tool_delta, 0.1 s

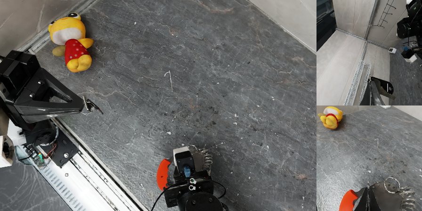R 50 607 30, -18 54 82, 97 -1 23, 1. L -119 343 94, 97 -4 -25, -5 93 -35, 2. Camera 750, 0 97 26, 100 0 0

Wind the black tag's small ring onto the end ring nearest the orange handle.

R540467477508522498499 L500500500500500500498
